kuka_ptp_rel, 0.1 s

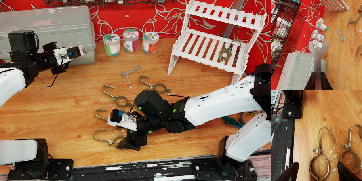R joints 69 82 31 7 -16 -15, 93 43 68, 2 75 -66, 100 -2 0, 69. L joints 2 62 40 -4 35 73, 340 219 222, 75 -55 -35, -57 -27 -78, 10. Camera -254 -4 708, 65 -1 -76, 0 -100 1

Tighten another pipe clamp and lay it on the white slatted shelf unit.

R: PTP_REL {A1 -0.18, A2 0.55, A3 -0.36, A4 0.78, A5 -0.19, A6 -0.19}
R: GRIP(69.7)
L: GRIP(0.0)
